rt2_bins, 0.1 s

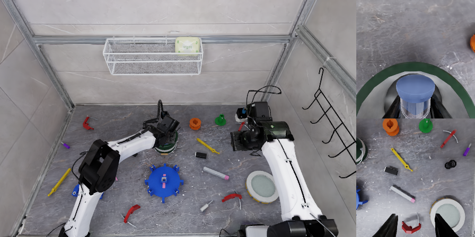R 306 -295 242, 45 4 -89, 9 -100 0, 50. L 481 1 58, 63 -3 -77, -4 -100 1, 36. Camera -120 -51 885, 65 -1 -76, -2 -100 0

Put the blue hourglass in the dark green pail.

0 127 127 126 128 128 127 114 128 128 128 128 128 128 159
